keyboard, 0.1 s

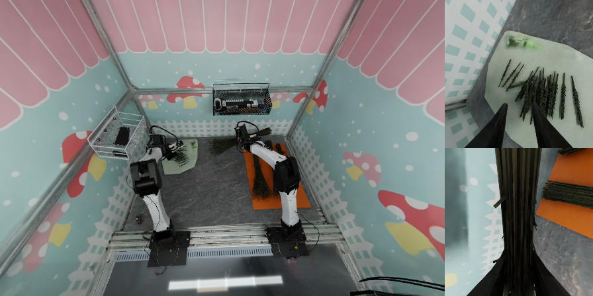R 145 712 684, 7 63 78, 29 73 -62, 36. L -324 802 640, 23 76 60, 55 41 -73, 39. Camera 884, 1 76 65, 100 -2 0

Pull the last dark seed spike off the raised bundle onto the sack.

R> d7 f2 s7 k2 q3 l1 x36
